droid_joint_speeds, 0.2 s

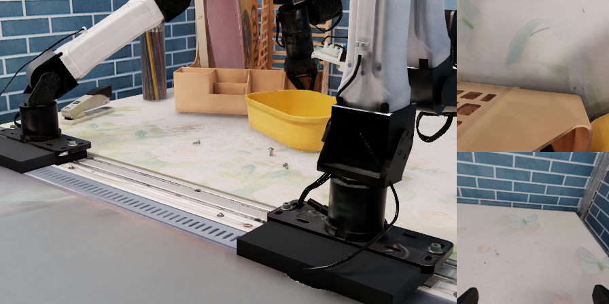R joints -2 88 13 65 4 -8, 367 -331 123, 98 -11 -19, -8 -99 15, 94. L joints -25 149 139 -65 -4 38, 514 73 53, 28 -6 -96, -86 -45 -23, 7. Camera -539 -562 296, 74 60 -30, 63 -78 0

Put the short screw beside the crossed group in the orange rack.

[0.00, 0.00, 0.00, 0.00, 0.00, 0.00, 0.00, 0.01, -0.01, -0.01, 0.01, 0.02, 0.00, 1.00]
